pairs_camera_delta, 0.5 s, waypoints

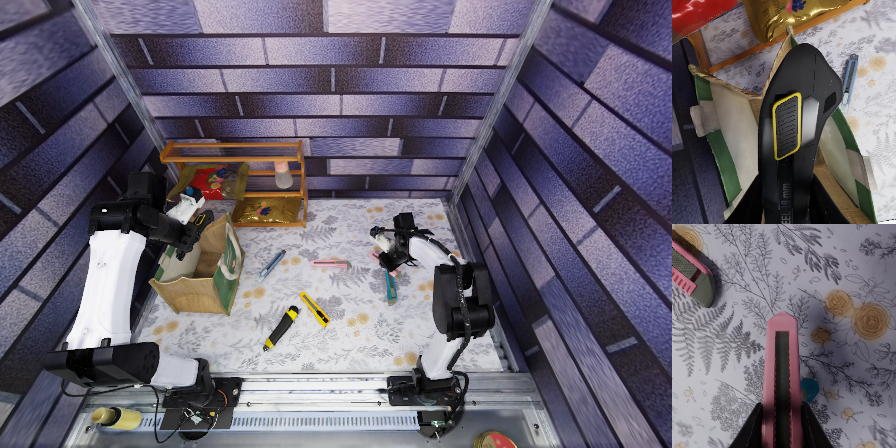R 170 134 951, -24 38 89, 78 -47 42, 28. L -385 32 725, -1 19 98, 93 36 -6, 31. Camera 880, 0 -64 -76

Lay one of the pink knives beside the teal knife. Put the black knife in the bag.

R: position x=+105 y=+32 z=-21 rotation rx=+12.3 ry=+19.7 rz=+28.0 grip=-28 | L: position x=-25 y=+72 z=+109 rotation rx=-3.2 ry=-1.3 rz=+2.7 grip=-31
